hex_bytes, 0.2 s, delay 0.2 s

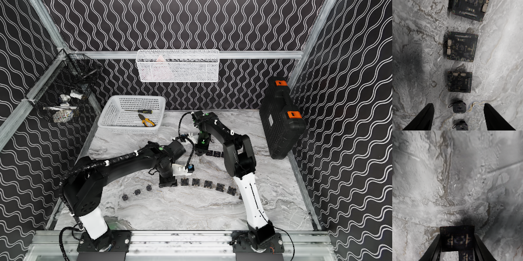R 19 846 540, -16 99 -6, 18 9 98, 37. L -118 807 367, 8 99 7, 16 5 -99, 61. Camera 879, 0 78 63, 100 0 0

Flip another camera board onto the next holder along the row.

83976D75C84F96F929A9C8337BD75A82E9B080B49D
